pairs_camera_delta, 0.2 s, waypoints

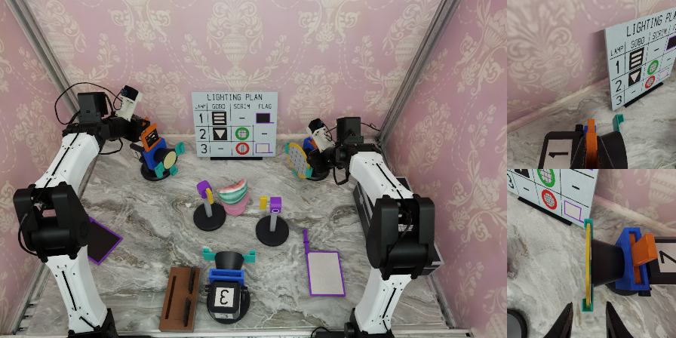R 188 -32 947, -35 1 94, 87 -38 33, 31. L -336 -143 941, 42 -26 87, 88 37 -31, 8. Camera 879, 1 -63 -77

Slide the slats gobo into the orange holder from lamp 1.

R: rotation rx=+0.0 ry=+0.1 rz=-0.1 grip=-1 | L: position x=+0 y=-2 z=-5 rotation rx=+1.4 ry=-1.7 rz=+0.1 grip=-8
